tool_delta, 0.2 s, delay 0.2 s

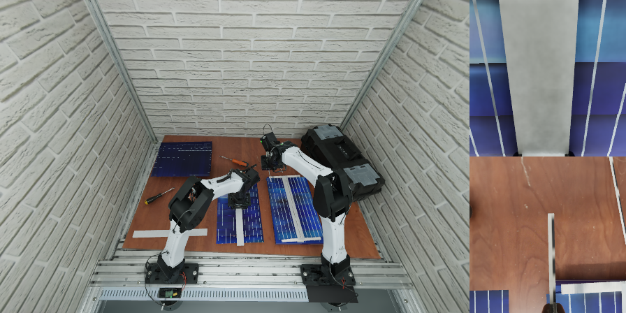R 177 769 577, 0 92 39, 100 -1 3, 3. L 23 859 393, 0 100 -2, 100 1 3, 28. Camera 878, 0 77 64, 100 0 0

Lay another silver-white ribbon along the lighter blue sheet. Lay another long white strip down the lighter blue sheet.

R499500501500500500497 L501499500501501500497
